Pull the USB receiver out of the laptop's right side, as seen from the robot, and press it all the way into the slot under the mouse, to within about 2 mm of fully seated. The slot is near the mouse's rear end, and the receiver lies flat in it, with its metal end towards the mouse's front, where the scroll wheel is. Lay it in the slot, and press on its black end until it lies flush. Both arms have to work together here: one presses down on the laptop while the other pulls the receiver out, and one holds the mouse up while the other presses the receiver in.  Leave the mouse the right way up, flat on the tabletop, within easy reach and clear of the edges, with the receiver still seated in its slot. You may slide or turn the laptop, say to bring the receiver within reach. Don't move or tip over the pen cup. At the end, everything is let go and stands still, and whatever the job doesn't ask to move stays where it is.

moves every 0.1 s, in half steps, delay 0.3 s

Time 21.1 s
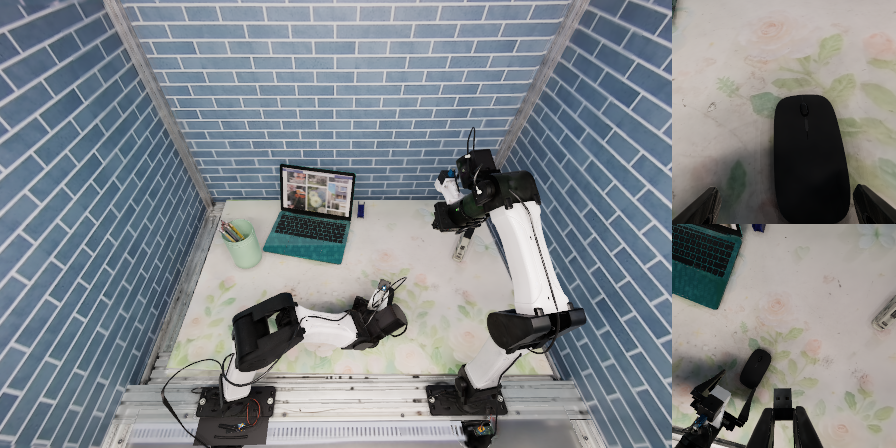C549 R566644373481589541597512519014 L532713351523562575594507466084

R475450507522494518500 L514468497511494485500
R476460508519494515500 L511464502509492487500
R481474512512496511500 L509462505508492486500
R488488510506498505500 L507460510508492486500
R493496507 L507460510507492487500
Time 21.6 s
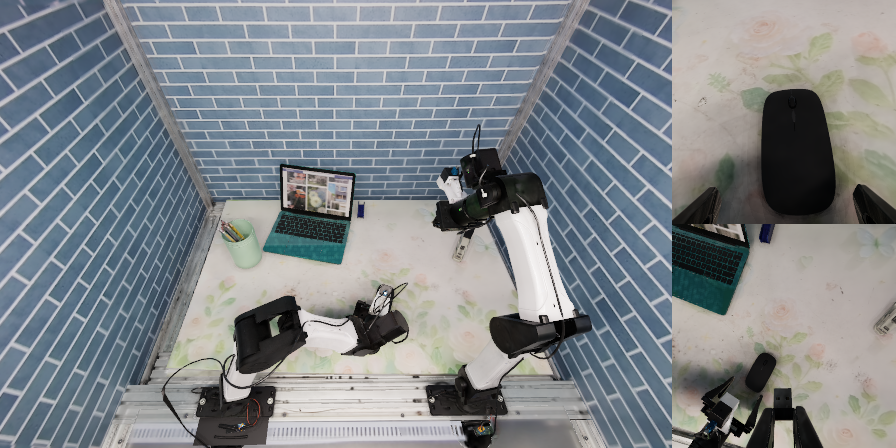C549 R565639372477586546597515519013 L534714349525560576593505465084

R497504506 L506460508508492488500
R500508506 L505462510508492488500
R502508504 L506462508508494488500
R502508504 L509466505505496488500
R500508503 L510468504504498490500
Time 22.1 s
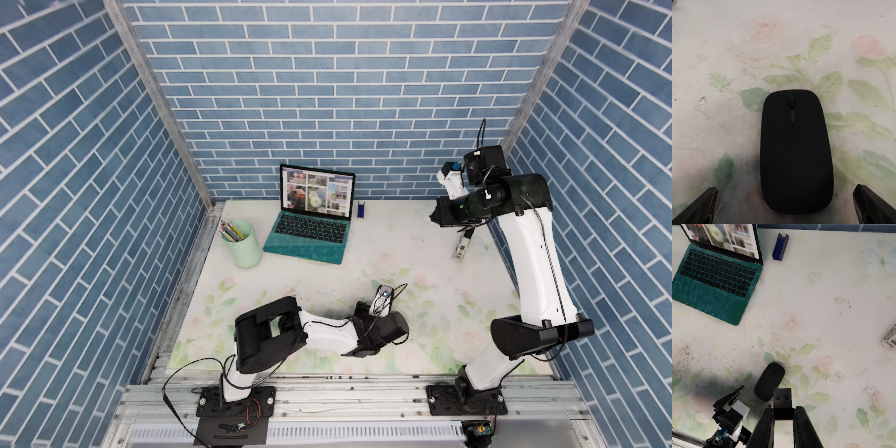C549 R563636373473583550596518522014 L534713349525559577594505466084

R501506501 L509472502502500491500
L509474502503500494500
R503502500 L509480502
L507490501
hold
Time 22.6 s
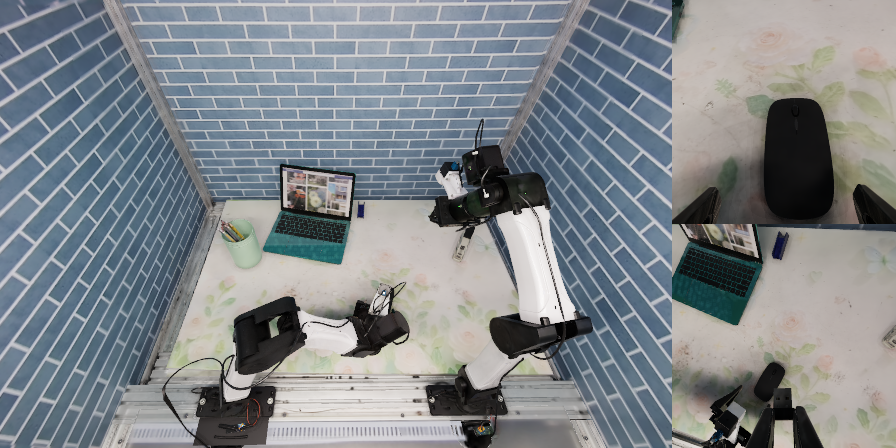C549 R563637373473583549596518522014 L534711349524557579595503469084

hold
L499504499
L499504499
R503502497 L499504499
R503502497 L499504499
L499504499
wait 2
L500510503
L503516506
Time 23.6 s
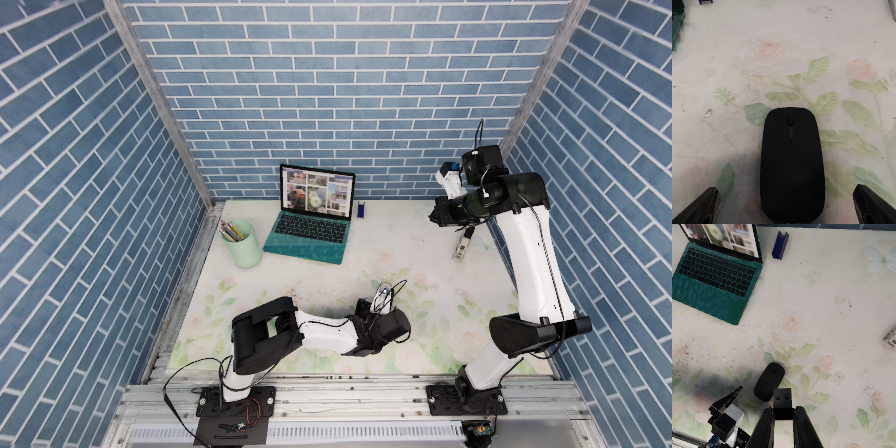C549 R563637374473583549596518522014 L535709350525556579595501469084

L507534510
L512550514
L510552512
L509558511
L508550512
L508548515500500500500
L505548515
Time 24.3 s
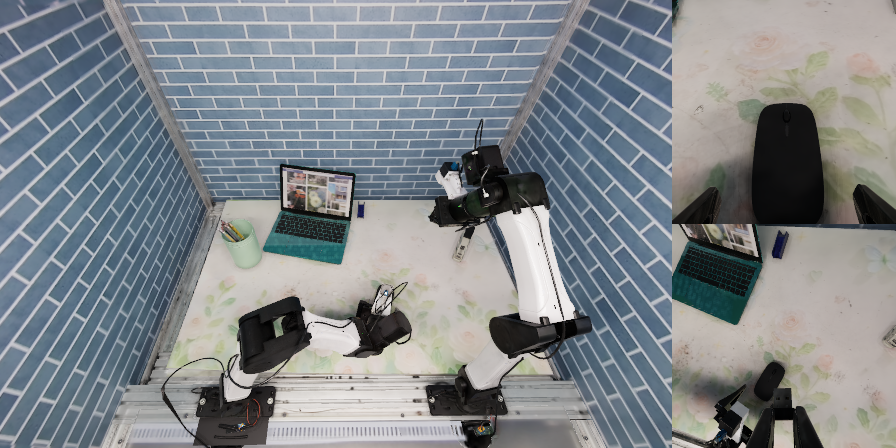C549 R563637374473583549596518522014 L536713350526555579595501469084

L502544515
L502540515
L501534514
L500538511
L499540513
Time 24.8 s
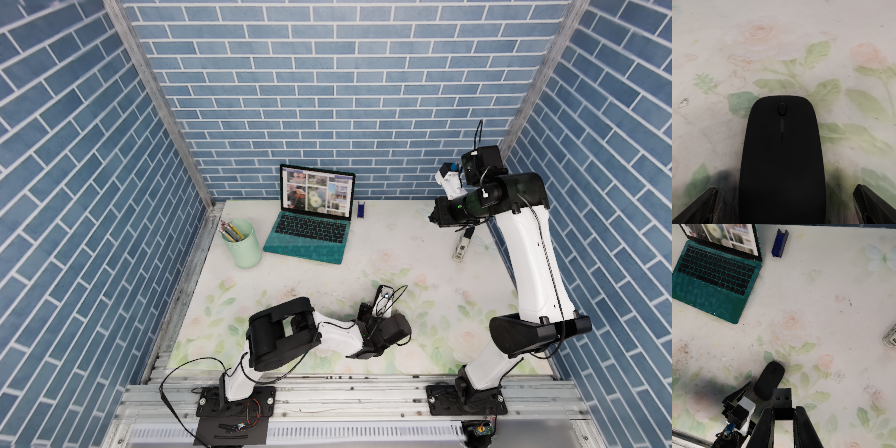C549 R563637373474583548596518521014 L537718351526555580595500469084

L499538510
L498534511
L498528509
L498526509
L497528506
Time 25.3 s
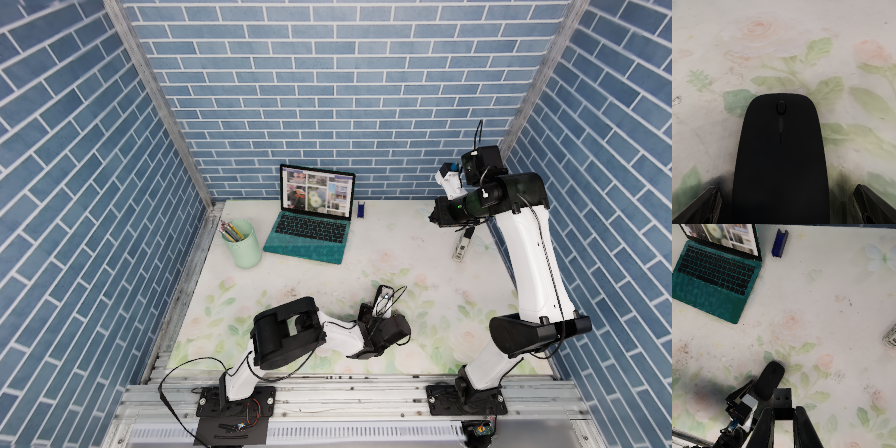C549 R563637373474583548596518521014 L538720352526554580595500469084

L497528506
L497526506496500504460
L499516501497500503460
L499514499496502502474
L497514494497502503484
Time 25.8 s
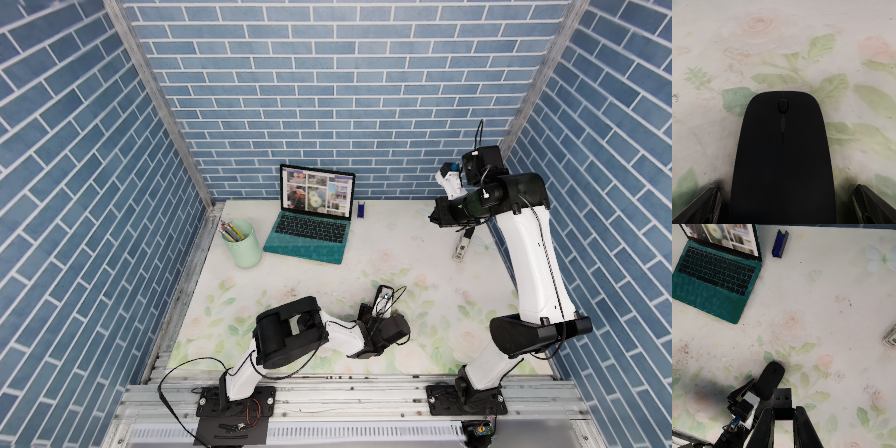C549 R563637373473583549596518522014 L538722353525554580595500470075

L497514494497502503484
L496514496496502502484
L496514496
L494514495
L494512495
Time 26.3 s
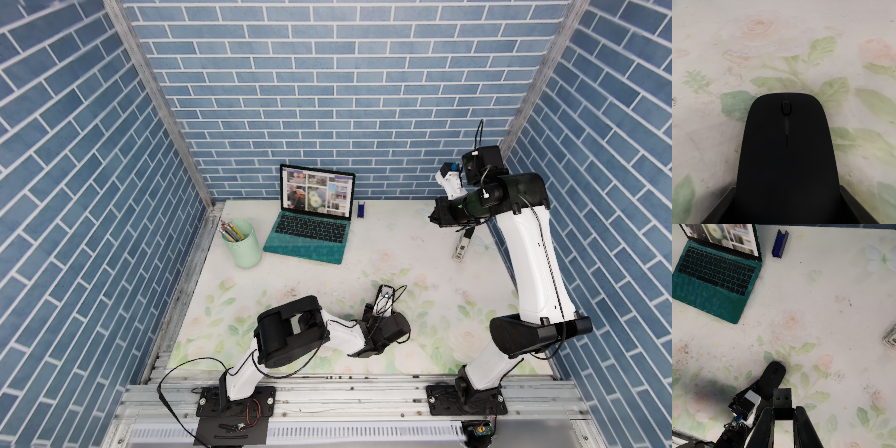C549 R563637373473583549596518522014 L538722354526554580595500470057

L494512495
L493512496
L493512496
L493512496
L493512496496500504490
L493512496496500504490
L493512496496500504490
L496510496
L496510496
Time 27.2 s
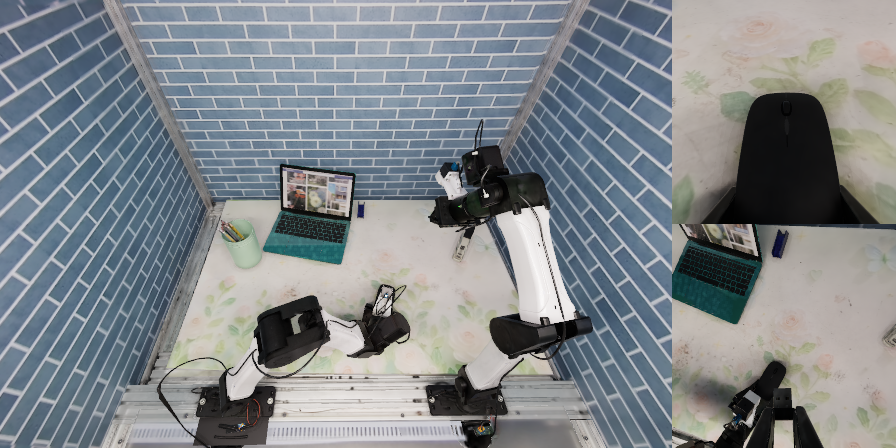C549 R563637373473583549596518522014 L538722354526553580595500469057

L496510496
L496508496
L496508496
L496510496
L496508496
L496508496
L496508496
L496510496
L496498496
L494486495
L493458490
L491430489
L503408494500496494490
L519386503506494484490
L548376522513488466490
L571364538519482450490
L568366538522484450490
L574366547523480442490
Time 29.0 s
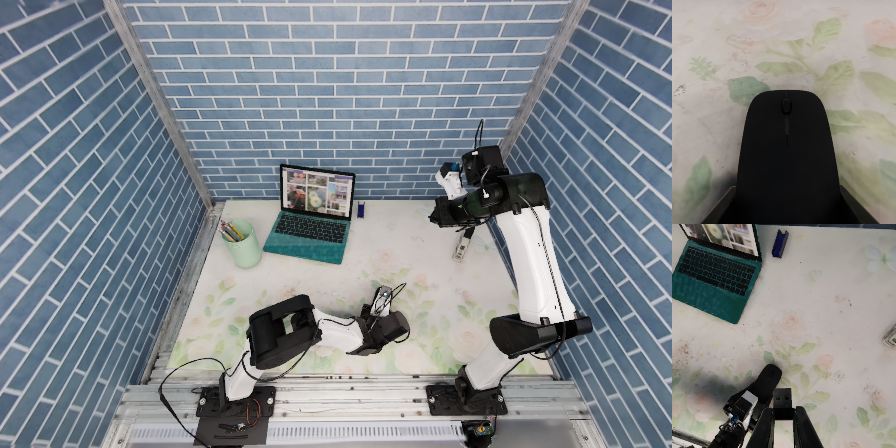C549 R563637373473583549596518522014 L536721351524562575595502468057

L574376552524478438490
L583370560524476430490
L567378551525478441490
L564370551524476438490
L566362553524476432490
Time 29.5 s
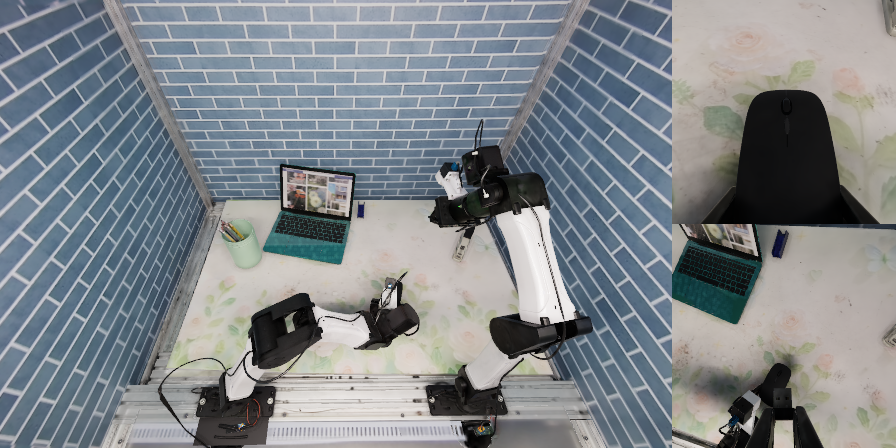C549 R563637373473583549596518522014 L545713355530556577595484474057

L556370549525478441490
L553366552526476437490
L550360555524474432490
L543366548525476441490
L542360549524474435490
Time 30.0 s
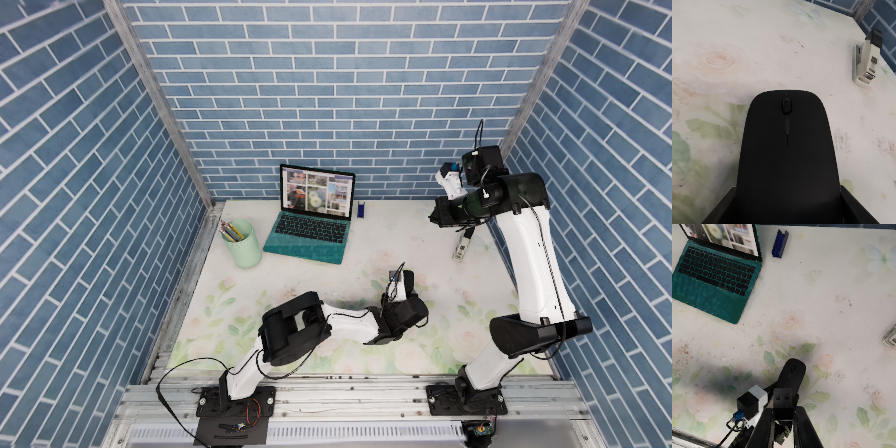C549 R563637373473583549596518522014 L555708360537547580591462481057

L540354551524474430490
L533362544523476440490
L532358545523474434490
L529352546523474431490
L524360541522476438490
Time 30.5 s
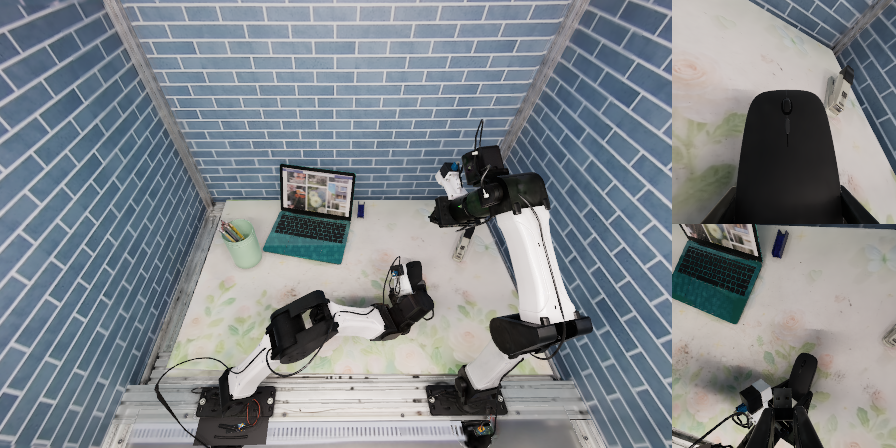C549 R563637373473583549596518522014 L562702365541537583581443486057

L522356542521476435490
L517352543521474430490
L514360538520476437490
L511358538520476434490
L510354536520476428490
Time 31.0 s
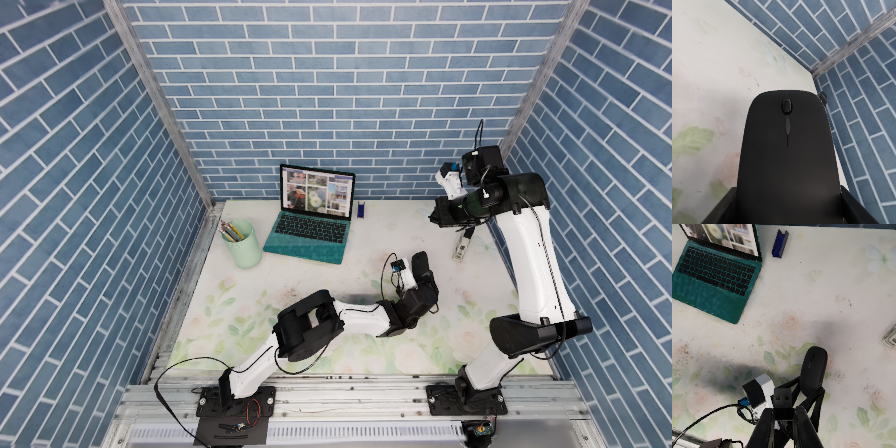C549 R563637373473583549596518522014 L568696370543527586567427489057

L512346541519476420490
L501358531519478433490
L495356528517478431490
L493354529518478427490
L493348531519480420490
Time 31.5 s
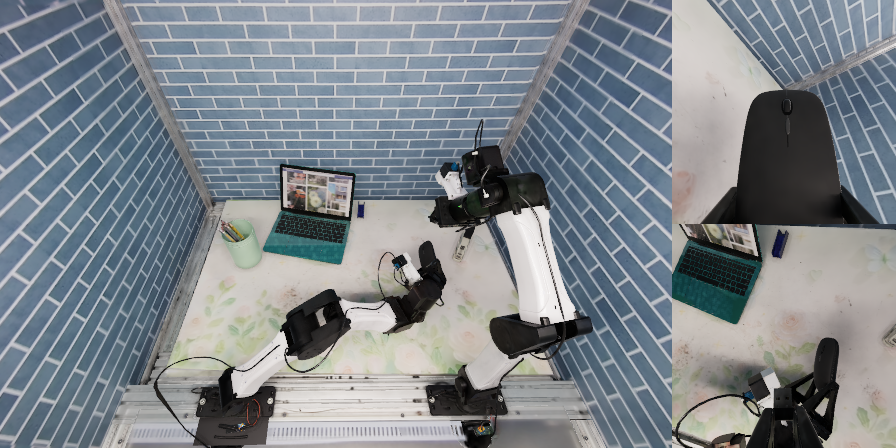C549 R563637373473583549596518522014 L574690375544514589547412491057

L490350532518480416490
L481350529518480413490
L478350526518482413490
L473350521518484413490
L467354518516484412490
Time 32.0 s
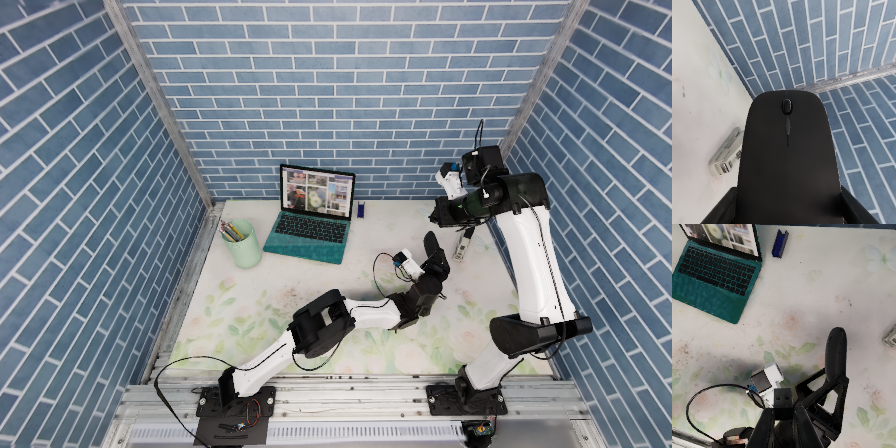C549 R563637373473583549596518522014 L577682379542500591521403491057

L461356516518486410490
L458360513518488410490
L452366510516488412490
L448370506516490412490
L442372504516492412490
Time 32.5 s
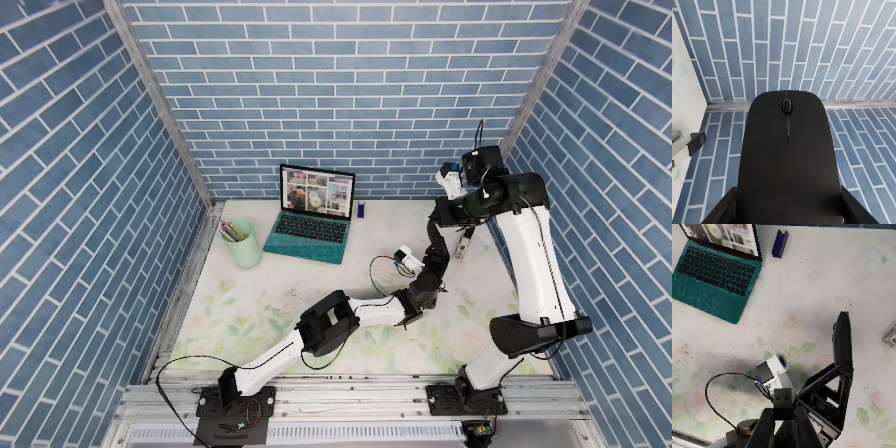C549 R563637373474583549596518522014 L578673384536483592485402488057

L439376501516492412490
L433380498518494413490
L429384497518494413490
L426390494518496413490
L423394492518498413490
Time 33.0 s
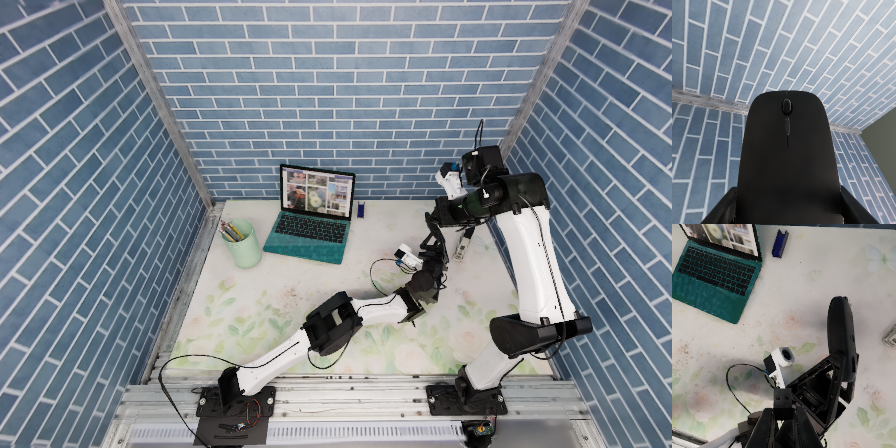C549 R563637373474583549596518522014 L576666387527468591452414484057

L420400489518498413490
L422406488518498419490
L429412486516498430490
L431422486513498439490
L433424484512498443490
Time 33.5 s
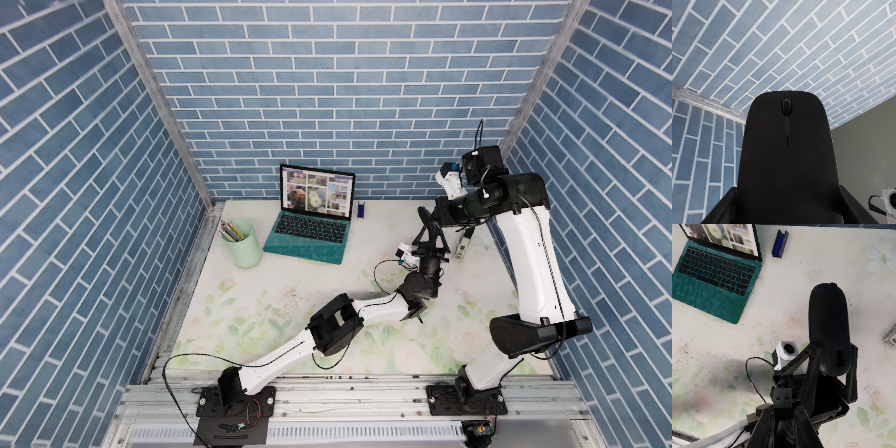C549 R563637373474583549596518522014 L570660388515455588425437481057

L433424484513498441490
L436426484512498446490
L437430486512498449490
L440436485509498451490
L444436487510496457490
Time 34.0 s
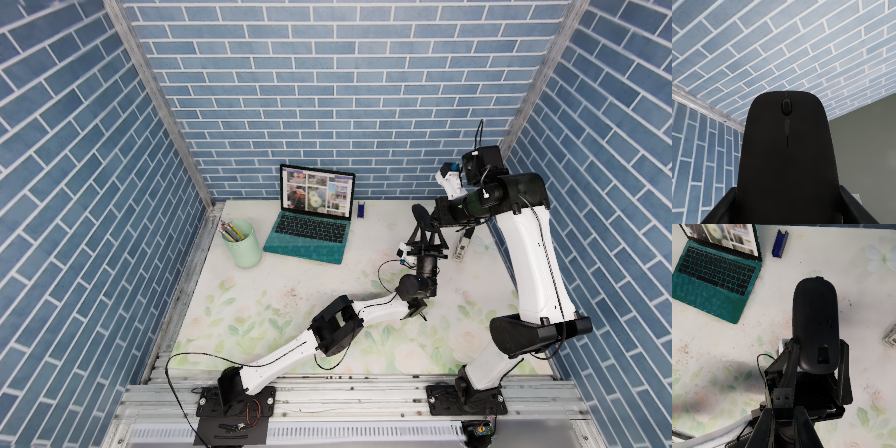C549 R563637373474583549596518522014 L566657388508449586413455481057

L450440486507496463490
L456440486506494467490
L456440486506494470490
L457440488505494472490
L458444486505494474490
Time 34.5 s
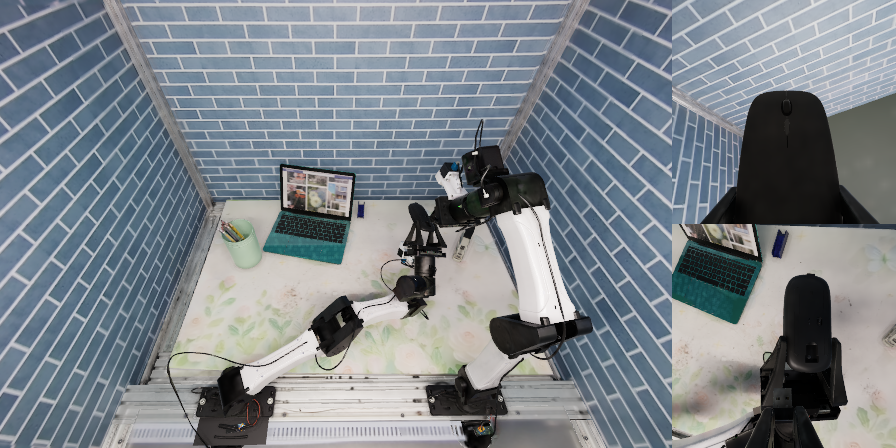C549 R563637373474583549596518522014 L563656388503446584408465481057

L463444487505494477490
L470446488505496480490
L480454489505498486490
L490470493503500494490
L498482496
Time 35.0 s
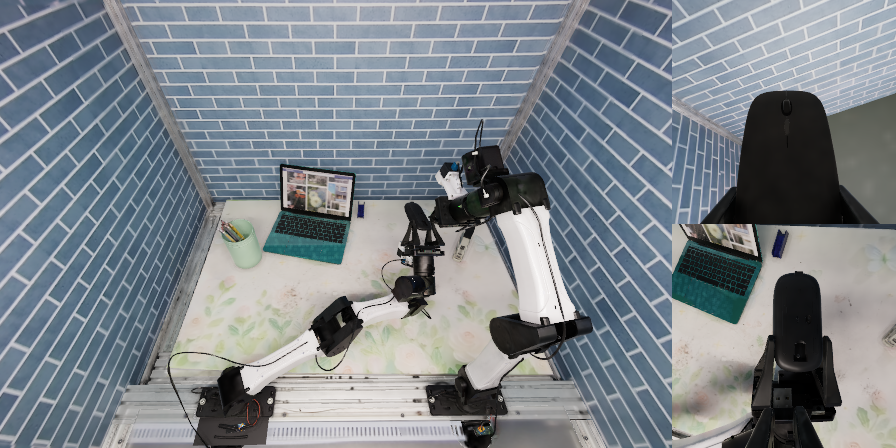C549 R563637373474583549596518522014 L560654387497446584406473479057

L503486497
L503486497
L504494498
L506500500
L506504500
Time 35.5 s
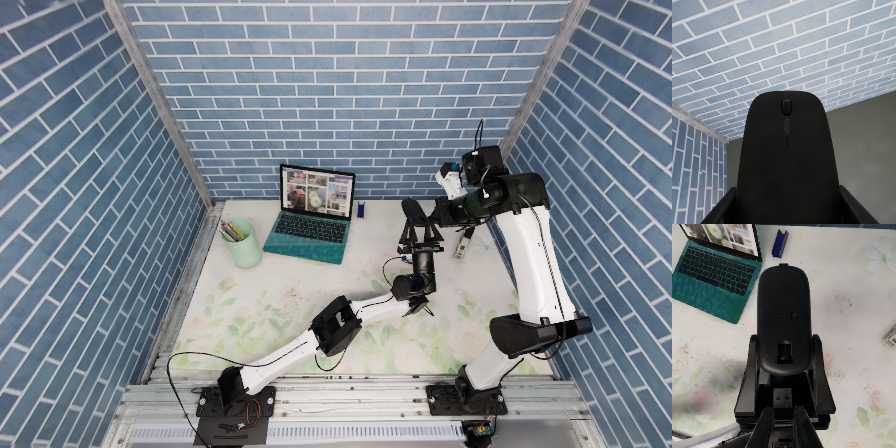C549 R563637373474583549596518522014 L557649386493444583405479478057

L506506500
L504506501
L504506501
L503504500
L503504500
hold
L500494500
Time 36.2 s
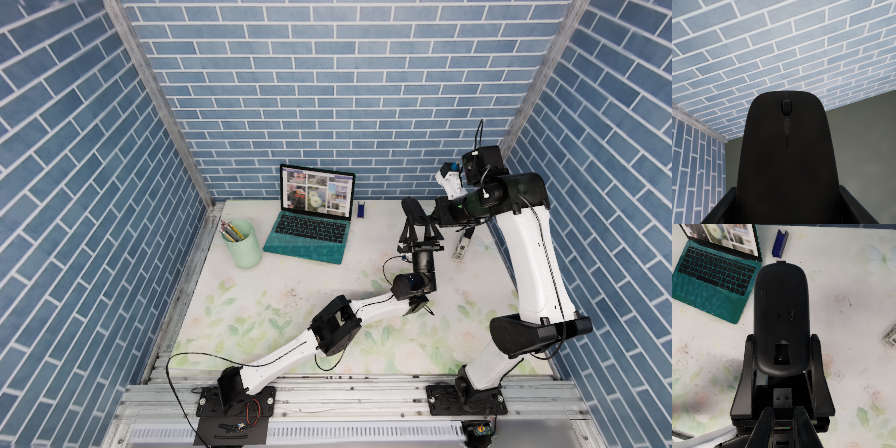C549 R563637373474583549596518522014 L557649386493444583405479478057

L500494497
L500494497
R497506506 L500494497
R496512513 L499494499
R492520523497498500500 L499494499
R491520530 L499494499
R490520534499498501500 L499494499
R491520530 L499494499
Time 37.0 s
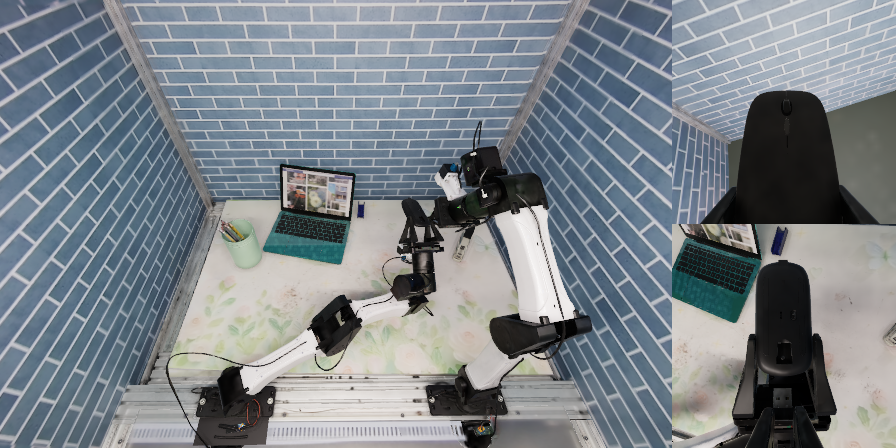C549 R563638374474584548596518521014 L558650386494445583405478478057

R493518526 L499494499
R491518522 L499496499
R490518523499498501500 L499496499
R490518523
R491514522
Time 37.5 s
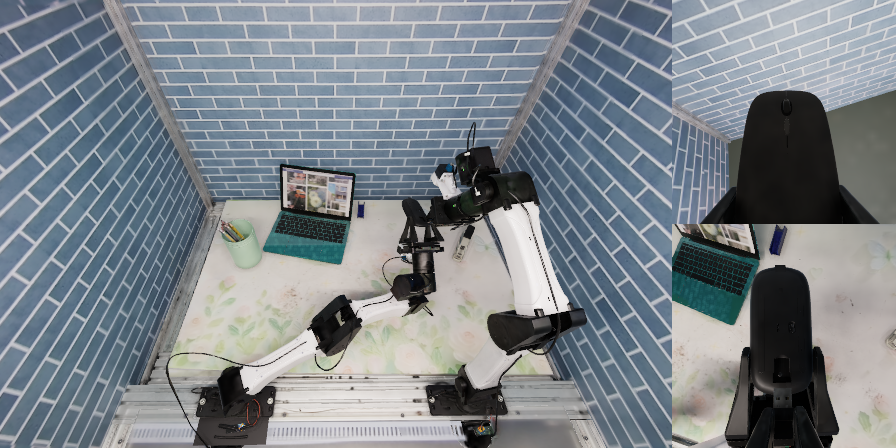C549 R562641377474585547596518521014 L558650386494444583405478478057

R491514519
R491514516
R491514513
R492510512
R492506509
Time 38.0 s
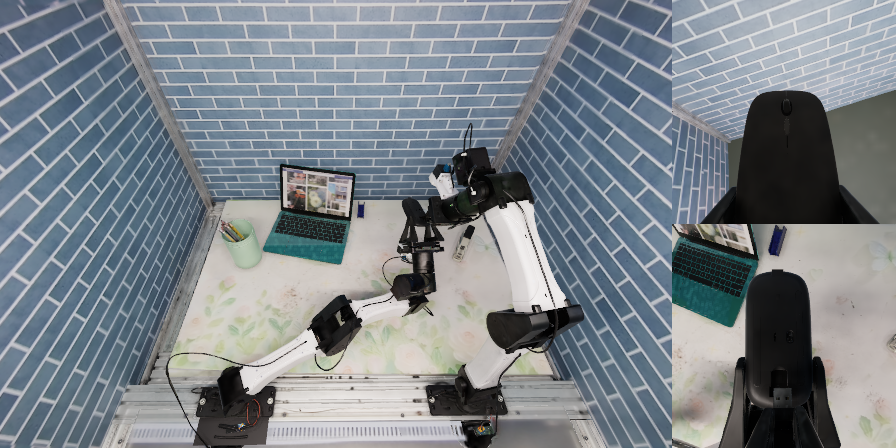C549 R562643379474585546596518521014 L558649386494444583405478478057

R492504509
R492504509
R493506507
R493506505
R493504502
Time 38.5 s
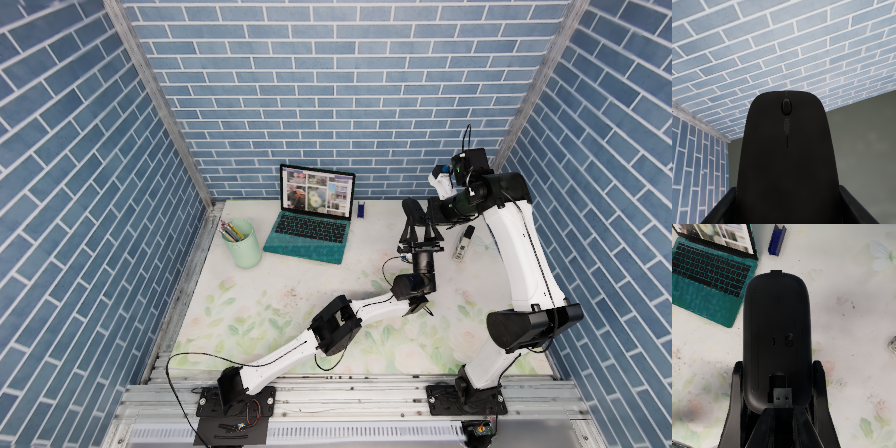C549 R562644380474585546596518521014 L558649386494444583405478478057

R494502500
hold
hold
hold
hold
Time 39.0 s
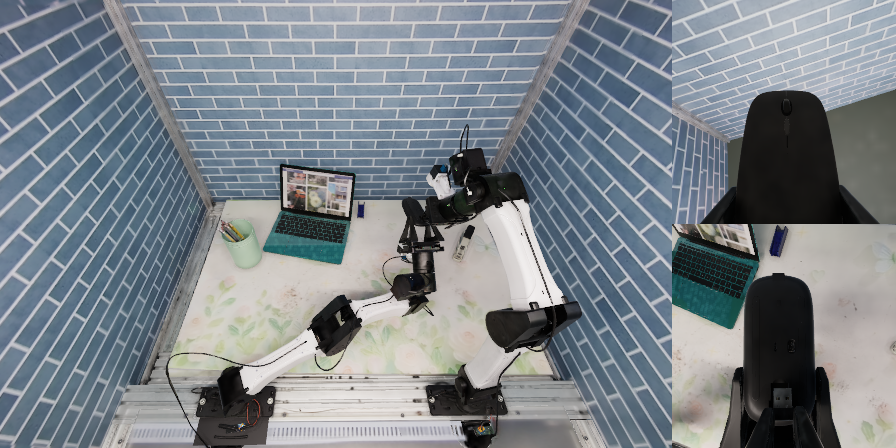C549 R561645380473585546596518522014 L558649386494444583405478478057

R499502499
R499506499
R497508500
R497506500
R497500503
R499502501
hold
